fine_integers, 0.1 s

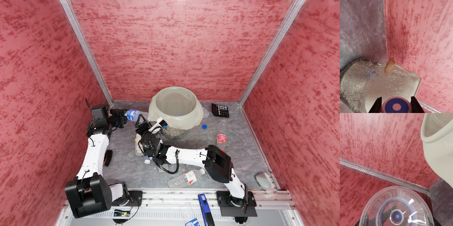R 327 198 296, 96 26 8, 17 -32 -93, 57. L 388 307 270, 83 -33 -45, 49 3 87, 29. Camera -117 63 882, 64 -1 -77, 0 -100 1
32700,19762,29609,-14627,7447,-13184,5744,38778,30708,26957,16017,13495,6110,2933

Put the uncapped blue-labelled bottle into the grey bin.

32258,19932,29446,-14492,5125,-14540,1616,37879,30432,25975,18532,14269,4732,0
